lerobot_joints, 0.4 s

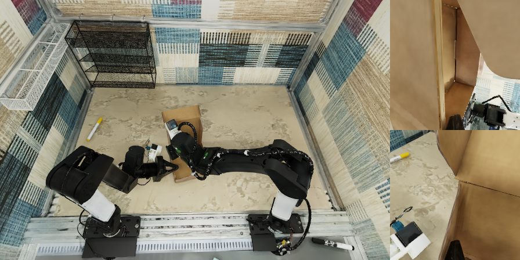R joints 62 101 59 12 27 13, 299 91 153, 76 47 -45, 53 -85 2, 0. L joints -24 91 11 49 46 -65, 216 78 57, 25 -90 -36, 10 -35 93, 0. Camera -163 27 882, 57 -3 -82, -2 -100 3
{"right_j1.pos": 62.0, "right_j2.pos": 100.9, "right_j3.pos": 59.4, "right_j4.pos": 12.3, "right_j5.pos": 27.0, "right_j6.pos": 12.6, "right_grip.pos": 0, "left_j1.pos": -23.9, "left_j2.pos": 90.8, "left_j3.pos": 10.8, "left_j4.pos": 48.7, "left_j5.pos": 46.0, "left_j6.pos": -65.2, "left_grip.pos": 0}

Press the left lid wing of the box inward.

{"right_j1.pos": 62.2, "right_j2.pos": 98.5, "right_j3.pos": 57.9, "right_j4.pos": 9.6, "right_j5.pos": 26.8, "right_j6.pos": 13.3, "right_grip.pos": 0, "left_j1.pos": -23.7, "left_j2.pos": 91.0, "left_j3.pos": 10.7, "left_j4.pos": 47.5, "left_j5.pos": 46.1, "left_j6.pos": -65.2, "left_grip.pos": 0}
